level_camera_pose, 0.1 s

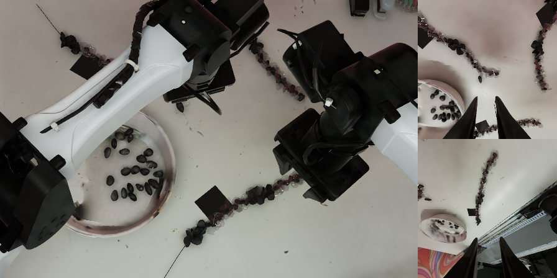R 166 682 199, -14 98 -12, 65 -1 -76, 35. L 27 757 373, -2 96 26, 95 -6 29, 27. Camera 853, 7 94 35, 100 -7 0
R542670300486598488565499424035 L507689343498596526595494529027

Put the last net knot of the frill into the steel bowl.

R542670300486598488565499424036 L506699342494599515595502530028
